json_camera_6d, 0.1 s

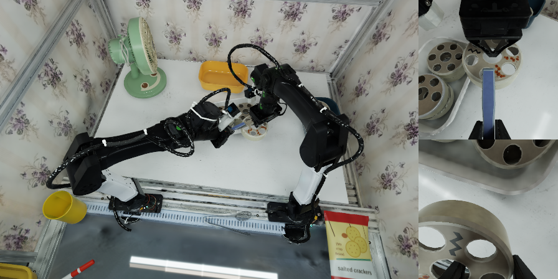R 203 -66 885, 1 50 87, 86 -44 24, 42. L 74 -32 810, 69 -5 72, 50 76 -42, 10. Camera 894, 0 -49 -87
{"right": {"position": [0.203, -0.066, 0.885], "rotation": [-0.503, -0.746, 0.436, 0.864, -0.440, 0.245], "gripper": 0.042}, "left": {"position": [0.074, -0.032, 0.810], "rotation": [0.525, -0.652, -0.548, 0.500, 0.757, -0.422], "gripper": 0.010}}

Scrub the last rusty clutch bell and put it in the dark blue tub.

{"right": {"position": [0.205, -0.065, 0.886], "rotation": [-0.306, -0.826, 0.473, 0.952, -0.266, 0.151], "gripper": 0.000}, "left": {"position": [0.064, -0.016, 0.814], "rotation": [0.548, -0.651, -0.525, 0.492, 0.758, -0.427], "gripper": 0.000}}
